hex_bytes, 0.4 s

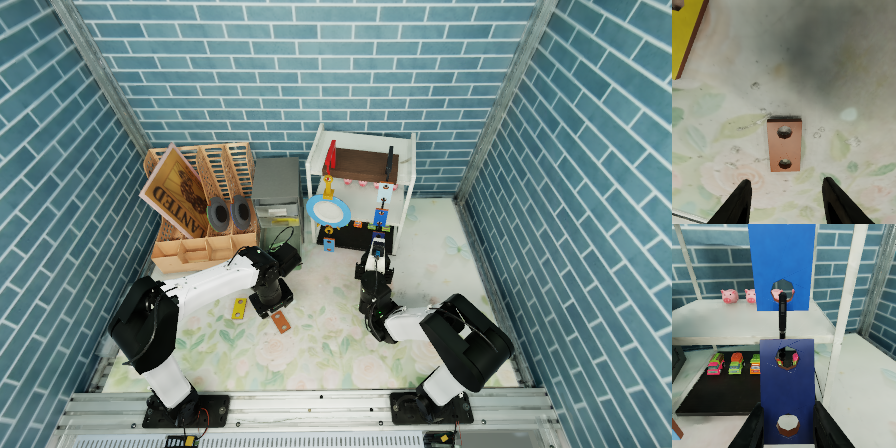R 120 721 500, 17 6 98, 98 -1 -17, 34. L -167 825 365, 0 100 0, 81 0 58, 51. Camera 894, 0 77 64, 100 -1 0

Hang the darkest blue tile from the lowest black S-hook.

7C57FD8A8800800800B1D7FF7FC80A800800800725
